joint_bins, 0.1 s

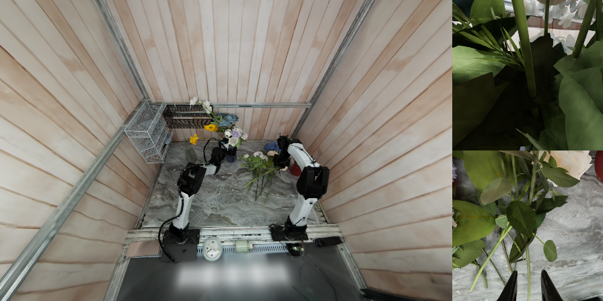R joints 0 112 98 -75 1 28, 374 -310 129, 1 -1 -100, -47 -88 0, 23. L joints -26 129 78 56 9 0, 548 -2 198, 80 -59 8, -59 -80 -1, 93. Camera -110 63 897, 64 -2 -77, -3 -100 1

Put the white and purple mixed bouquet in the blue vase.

128 128 128 128 128 128 65 128 128 127 128 128 128 255
